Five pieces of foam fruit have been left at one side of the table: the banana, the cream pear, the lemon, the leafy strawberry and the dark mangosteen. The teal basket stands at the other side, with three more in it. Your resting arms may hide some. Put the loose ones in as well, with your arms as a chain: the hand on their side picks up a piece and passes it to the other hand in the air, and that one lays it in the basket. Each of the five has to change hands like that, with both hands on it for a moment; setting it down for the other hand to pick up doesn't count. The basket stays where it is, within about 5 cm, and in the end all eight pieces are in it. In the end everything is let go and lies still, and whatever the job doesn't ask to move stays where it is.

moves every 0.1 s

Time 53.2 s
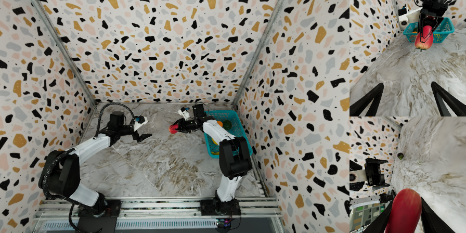C551 R496682372414549512550582527044 L463679370580542542538518409093

R565484483506493480490 L444516526481438493500
R570489481505492476490 L442516526481436493500
R577495478504492471490 L442518523481435493500
R580501474503491467490 L442520519481435494500
R582506472501491465490 L439525514479434494500
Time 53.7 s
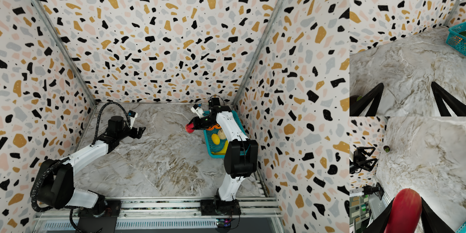C551 R523679370430571513569561539044 L445684378536553577592495461093

R583509472500490464490 L437525512478434495500
R584510472499490463490 L436522513479433496500
R585510473499490463490 L436527510478433497500
R585511474499491465490 L434535503476434498500
R586510475499491466490 L432538497475435498500
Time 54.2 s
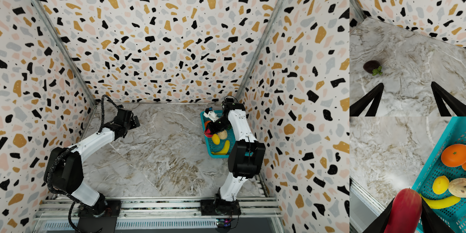C551 R552685366462592511583528547044 L428688386487571569592483535093

R581512477500492470490 L428540493474436499500
R574515477499493473490 L422541490474436500500
R554519479499494478490 L428542486476445502500
R538519486500495482490 L438542480477455503500
R523513490501496487490 L456537476481471505500
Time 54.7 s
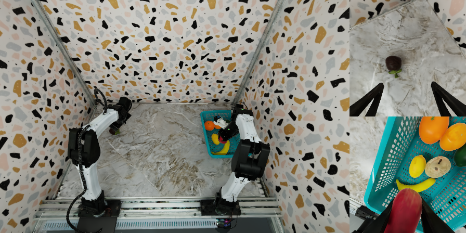C551 R571694362484598508585509552044 L408697392461585536552488584093

R516506494501498490490 L469530477485483506500
R512498494502499493490 L479521479488491507500
R510493493501500495490 L484515483490495508500
R508491491500500496490 L485514484490496508500
R507489490499500496490 L485514485490497508500
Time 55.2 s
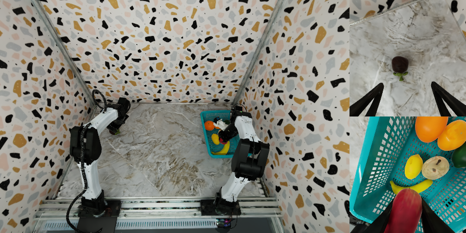C551 R574699363489599511584504554043 L404701390458587526541492591093

R507489489499500496490 L485514486490497508500
R507489488498500496490 L485514486491498508500
R506490489498500497490 L487512488492498507500
R504494490 L490506491495499506500
R502497493 L494503493496499504500
